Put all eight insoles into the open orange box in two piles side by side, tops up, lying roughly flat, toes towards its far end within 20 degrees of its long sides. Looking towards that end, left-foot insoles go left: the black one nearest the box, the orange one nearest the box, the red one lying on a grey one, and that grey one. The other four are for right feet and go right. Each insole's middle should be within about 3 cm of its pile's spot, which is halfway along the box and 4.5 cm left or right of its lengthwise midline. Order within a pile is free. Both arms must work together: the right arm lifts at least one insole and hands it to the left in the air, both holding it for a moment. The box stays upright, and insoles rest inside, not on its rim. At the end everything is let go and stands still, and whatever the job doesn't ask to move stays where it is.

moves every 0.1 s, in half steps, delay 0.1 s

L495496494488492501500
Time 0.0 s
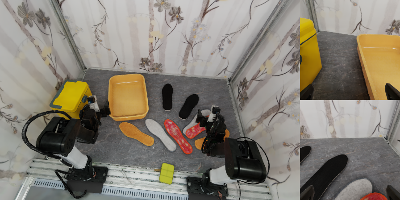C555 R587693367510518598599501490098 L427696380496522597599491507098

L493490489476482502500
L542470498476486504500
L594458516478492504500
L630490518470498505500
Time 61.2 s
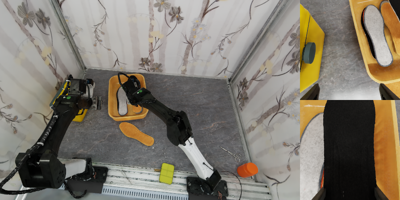C555 R480706394491580559598497520062 L427676366504583556600500493083

R509568487493498495490
R509550487495498494514
R507532487496500496514
R505512491498500496512
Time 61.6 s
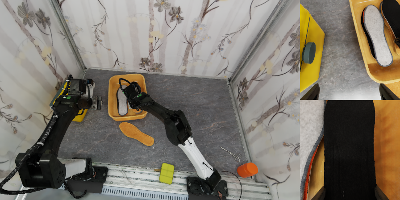C555 R481714393493582557598495520073 L427676366504583556600500493083

R507506493
R505478490496498496500
R501450486495494494500
R488400475500484502500
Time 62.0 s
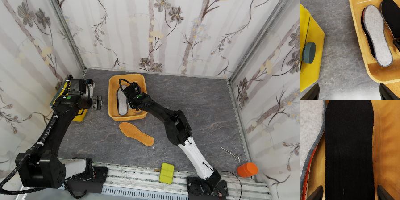C555 R481712393493582557598494521073 L427676366504583556600499493083

R479364464507476507500
R488368417507458507500
R493364378509442511500
R504394345511430511505
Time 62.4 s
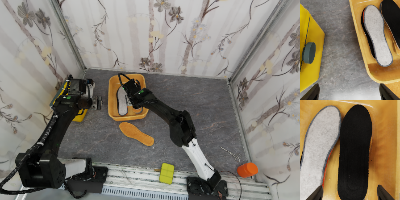C555 R481696384482581556593496535073 L427676366504583556600499493083

R504418343514424517505
R508464347516422517505
R509494353518422516500
R512538364515428515500
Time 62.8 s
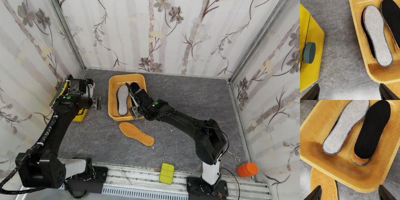C555 R487689359459578548576499565078 L427676366504583556600499493083

R513564372513434513500
R517582394505448510500
R520592412500458504500
R505550447501472506500
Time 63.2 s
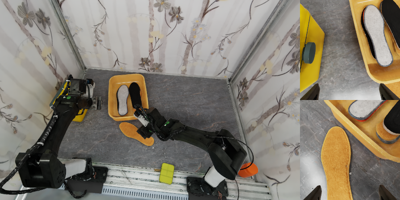C555 R494706340449578535556500583078 L427676366504583556600499493083

R493512472505482508500
R483484491507490509500
R487484493505492508500
R495490488501494506500
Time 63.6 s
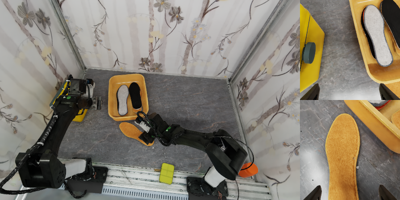C555 R494708338445577533551499586078 L427676366504583556600499493083

R497492486500494504500
R499496488
R501500490
R501504494
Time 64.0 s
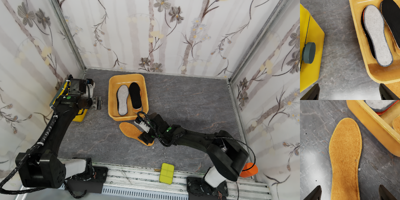C555 R493706337443575532549500587078 L427676366504583556600499493083

R502504496
hold
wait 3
R486520505502502504500
R471538511505502508500
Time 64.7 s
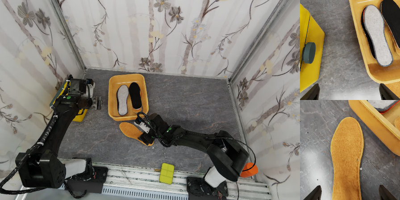C555 R493707337443575532549500587078 L427676366504583556600499493083

R474564506502502504500
R486586503498504498500
R498572504498506498500
R497550510500506500500
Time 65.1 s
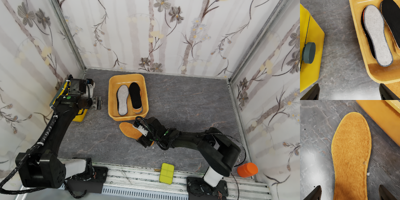C555 R491717335442576531547501588078 L427676366504583556600499493083

R499532512502506502500
R503532510502506502500
R514544501500506498500
R520554496497506494500
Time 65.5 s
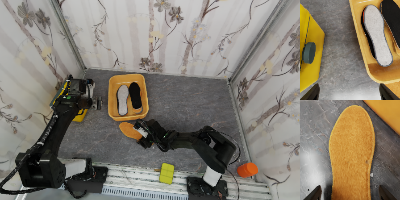C555 R491720335441574532547500588078 L427676366504583556600499493083

R516544501495506494460
R514538501495506494460
R516538501493506491473
R518536500493506491480
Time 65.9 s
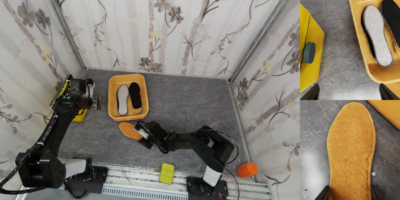C555 R491721335439572533547500588056 L427676366504583556600499493083

R518538500493506491480
R518540498493506489480
R530526479486508479490
R541514460477508470490
R542458452477508470490
R538408454482506474490
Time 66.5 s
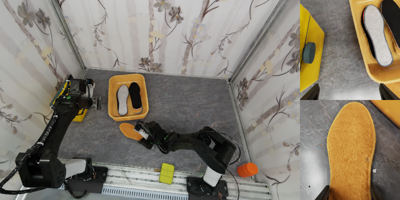C555 R492719332443577530548501588055 L427676366504583556600499493083

R526358476491508485490
R512328497497512494490
R487322537505524508490
R470326567508534517490
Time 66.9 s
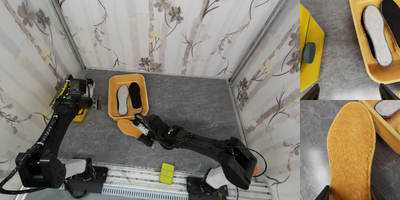C555 R490689331441574532549501587055 L427676366504583556600499493083

R459404606503548516490
R454476639499558512490
R452548659493566507490
R453572671493570507490
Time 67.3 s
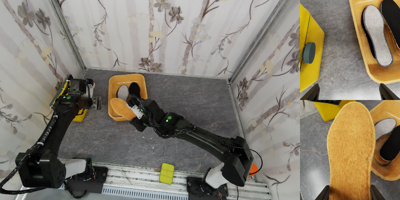C555 R481677347443568546565505575055 L427676366504583556600499493083

R449550673499572514490
R444522678506572522490
R440508676510566523490
R441514670510562521490
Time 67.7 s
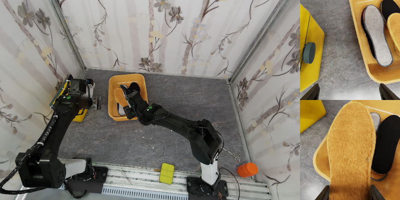C555 R470686371455567559584510553055 L427676366504583556600499493083

R450516641510550517490
R464518612507542513490
R490518567505530506490
R508516541502522502490
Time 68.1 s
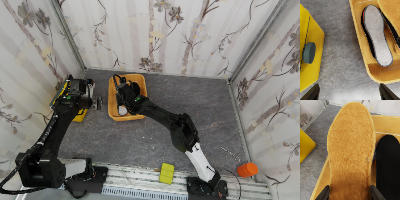C555 R460686389460559570591516538055 L427676366504583556600499493083

R518518522500516498490
R516516521500512498490
R514516521500512498490
R514516521500512498490
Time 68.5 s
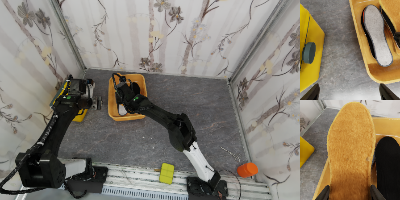C555 R460687389462559571592516536055 L427676366504583556600499493083

R512514519500510498490
R509516513500506498490
R505512506
hold
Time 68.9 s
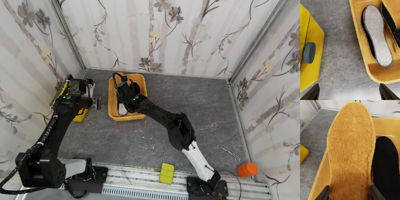C555 R462689392466560573594516531055 L427676366504583556600499493083

hold
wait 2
R490530497484500503490
R481560494469502509490
R474580500467500511490
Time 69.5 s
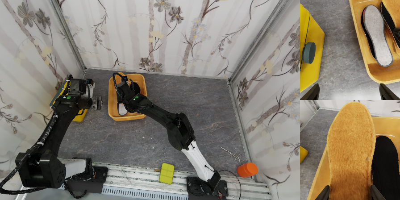C555 R460690393465561571594518530055 L427676366504583556600499493083

R474592504469500513490
R486592499477498508490
R491580495484498505490
R495560488488496503490
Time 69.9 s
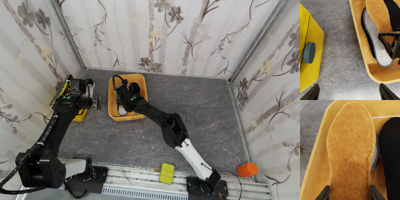C555 R459705394465569564594524525055 L427676366504583556600499493083

R497550486492496503490
R499540486494496503514
R501536484494496501513
R497514488496496500511
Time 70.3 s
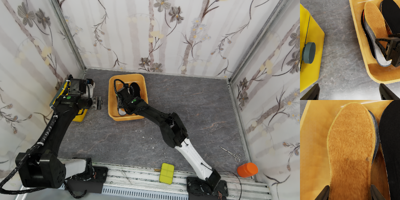C555 R460713392467571562594523524066 L427676366504583556600499493083

R493496493
R500466496
R506440497500498502500
R516384495508500503500
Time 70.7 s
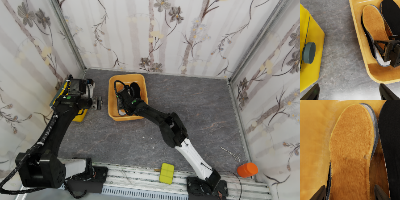C555 R461714392467572561594523524066 L427676366504583556600499493083

R521328492521500508500
R536310457529502505500
R547312421534500501500
R543354402532498497500
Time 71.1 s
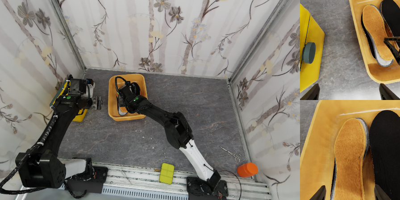C555 R467696387469568567595521523066 L427676366504583556600499493083

R523396396526492498500
R508438433518494498500
R507464471512496499500
R506472497510500501500
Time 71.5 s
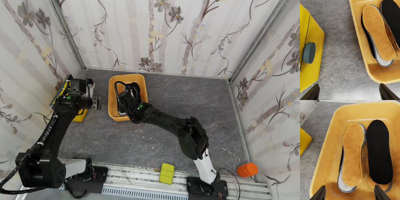C555 R468685374467562571594518529066 L427676366504583556600499493083

R510474501508500499500
R510474499
R510474497
R508476497
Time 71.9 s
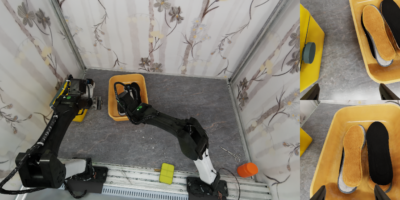C555 R469686374468562572594516529066 L427676366504583556600499493083

R506474497
R502478500
R500490500
hold
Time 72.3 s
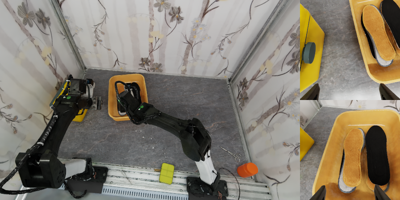C555 R469681374467559573594517529066 L427676366504583556600499493083

R500508500
R500508500
R500508500
R500508500
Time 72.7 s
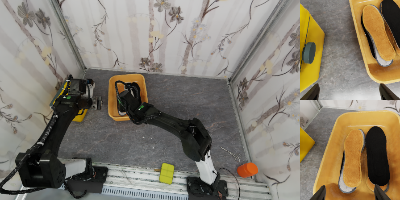C555 R469681374467559573594517529066 L427676366504583556600499493083

R500508498
R500508498
R500508498
R500508498
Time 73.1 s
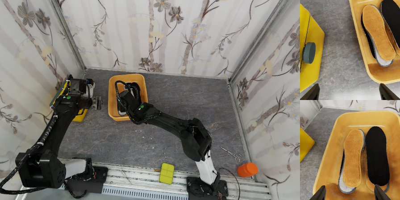C555 R469681374467559573594517529066 L427676366504583556600499493083

R500508498
R500508500
R500506500
R500506500
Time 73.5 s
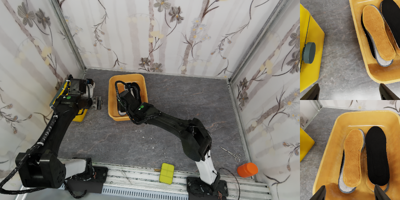C555 R469681374467559573594517529066 L427676366504583556600499493083

R500506500
R500506500
R500506500
R500506500
R500506500
R500506500
R500506500
done
